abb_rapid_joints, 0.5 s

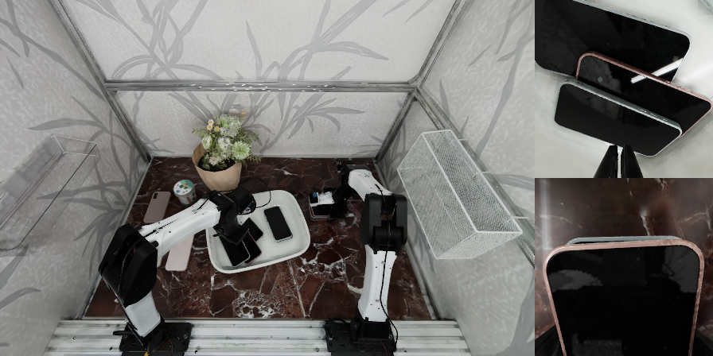R joints -2 131 102 -62 -15 -96, 432 -274 17, -1 27 -96, 100 6 1, 87. L joints -37 106 80 -59 0 -3, 287 88 78, 7 -4 -100, -56 -83 0, 3. Camera -60 -28 847, 62 0 -78, 0 -100 0
T_ROB_R: MoveAbsJ [-1.7,130.9,102.0,-62.2,-15.3,-95.6], vmax, fine, tool0;
T_ROB_R: g_MoveTo 87.3;
T_ROB_L: MoveAbsJ [-37.1,105.8,79.6,-58.9,-0.5,-3.0], vmax, fine, tool0;
T_ROB_L: g_MoveTo 2.8;

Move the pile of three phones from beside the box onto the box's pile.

T_ROB_R: g_MoveTo 88.2;
T_ROB_L: MoveAbsJ [-36.5,102.1,78.8,-57.9,-0.3,-1.6], vmax, fine, tool0;
T_ROB_L: g_MoveTo 3.3;
